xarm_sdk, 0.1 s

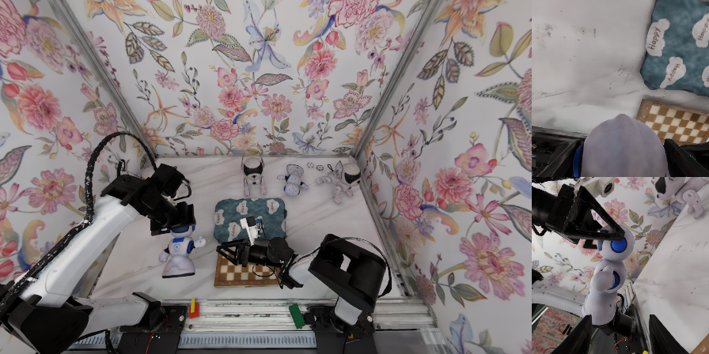R 175 79 168, 16 98 6, 51 -3 -86, 55. L 232 216 210, 14 -5 -99, 28 -96 9, 77. Camera -52 -59 796, 64 0 -77, 0 -100 0
right.set_servo_cartesian([175.3, 79.3, 168.1, -86.1, -30.3, -11.4])
right.set_gripper_position(483)
left.set_servo_cartesian([232.2, 215.8, 209.8, 175.0, -6.7, 17.1])
left.set_gripper_position(682)

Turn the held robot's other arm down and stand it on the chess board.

right.set_servo_cartesian([175.8, 99.8, 195.7, -90.5, -30.7, -11.6])
right.set_gripper_position(492)
left.set_servo_cartesian([232.3, 215.9, 209.8, 174.9, -6.7, 17.1])
left.set_gripper_position(318)
